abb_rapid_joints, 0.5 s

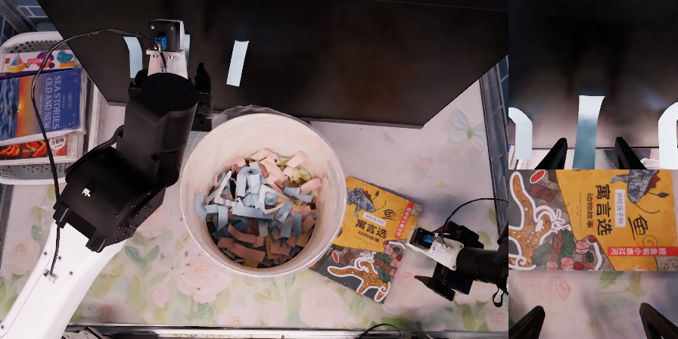R joints -34 79 46 -61 -23 -99, 196 -351 71, 15 38 -91, 91 -42 -2, 89. L joints -34 100 119 -50 -27 -15, 433 105 403, 88 -4 -47, -6 -100 -2, 44. Camera 154 -1 938, 25 1 -97, 1 -100 0
T_ROB_R: MoveAbsJ [-33.7,79.4,46.1,-61.3,-23.2,-99.1], vmax, fine, tool0;
T_ROB_R: g_MoveTo 88.9;
T_ROB_L: MoveAbsJ [-33.9,100.4,119.1,-50.1,-27.1,-14.5], vmax, fine, tool0;
T_ROB_L: g_MoveTo 43.9;

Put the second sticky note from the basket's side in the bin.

T_ROB_R: g_MoveTo 89.4;
T_ROB_L: MoveAbsJ [-32.8,101.7,120.8,-49.9,-25.2,-13.7], vmax, fine, tool0;
T_ROB_L: g_MoveTo 34.4;
